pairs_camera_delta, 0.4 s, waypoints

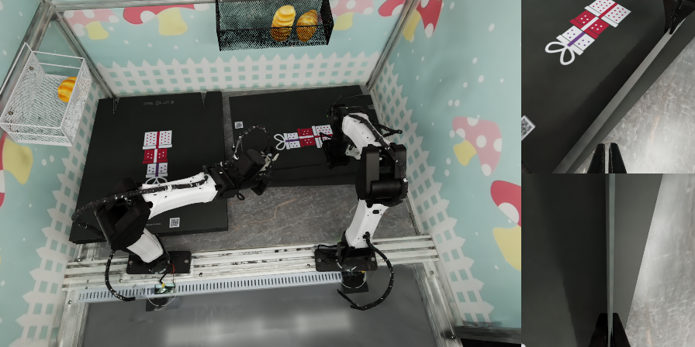R 254 -28 1022, -1 56 83, 14 82 -56, 2. L 20 3 942, 50 -12 86, 71 62 -33, 0. Camera 965, 1 -46 -89

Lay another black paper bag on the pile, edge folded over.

R: position x=+4 y=+12 z=-3 rotation rx=-3.5 ry=+1.9 rz=+2.0 grip=-2 | L: position x=+2 y=-5 z=+4 rotation rx=+1.4 ry=+0.9 rz=+0.0 grip=+1
